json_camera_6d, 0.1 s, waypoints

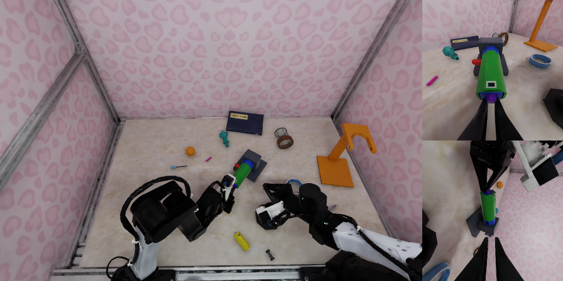R 202 170 821, -59 -31 75, -33 -75 -58, 12. L 81 189 896, 57 -39 72, 80 46 -38, 13. Camera 871, 0 -63 -78
{"right": {"position": [0.202, 0.170, 0.821], "rotation": [-0.737, 0.588, -0.333, -0.335, -0.745, -0.577], "gripper": 0.012}, "left": {"position": [0.081, 0.189, 0.896], "rotation": [0.183, -0.798, -0.575, 0.801, 0.460, -0.383], "gripper": 0.013}}

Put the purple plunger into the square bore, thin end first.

{"right": {"position": [0.202, 0.169, 0.820], "rotation": [-0.737, 0.586, -0.336, -0.332, -0.748, -0.575], "gripper": 0.012}, "left": {"position": [0.082, 0.189, 0.896], "rotation": [0.195, -0.796, -0.574, 0.796, 0.470, -0.381], "gripper": 0.000}}
